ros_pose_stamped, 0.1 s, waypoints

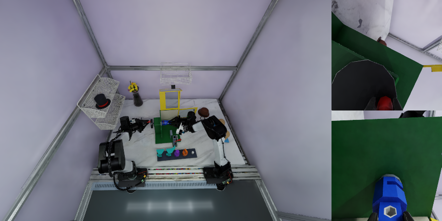R 355 33 125, -8 100 -1, 3 1 100, 22. L 347 216 153, 56 -78 -27, 47 3 88, 16. Camera -126 80 892, 62 -2 -78, -2 -100 1
right_pose: {position: {x: 0.3548, y: 0.0329, z: 0.1254}, orientation: {x: 0.020, y: -0.709, z: -0.704, w: 0.038}}
right_gripper: {position: 0.0222}
left_pose: {position: {x: 0.3471, y: 0.2157, z: 0.1535}, orientation: {x: 0.692, y: 0.397, z: 0.062, w: 0.600}}
left_gripper: {position: 0.0160}

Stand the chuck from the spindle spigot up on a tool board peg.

right_pose: {position: {x: 0.3582, y: 0.0126, z: 0.1273}, orientation: {x: 0.018, y: -0.707, z: -0.706, w: 0.034}}
right_gripper: {position: 0.0000}
left_pose: {position: {x: 0.3480, y: 0.2158, z: 0.1534}, orientation: {x: 0.691, y: 0.396, z: 0.066, w: 0.601}}
left_gripper: {position: 0.0005}
